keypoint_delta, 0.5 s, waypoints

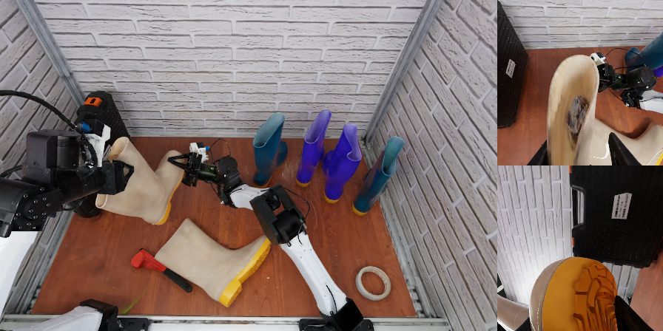R -238 712 561, -97 -23 6, -23 97 3, 61. L -293 516 395, 18 64 75, 98 -12 -14, 49. Camera 892, 1 78 62, 100 -1 0

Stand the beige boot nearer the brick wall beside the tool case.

R500499501493535500509462498 L501502502448507507545496493
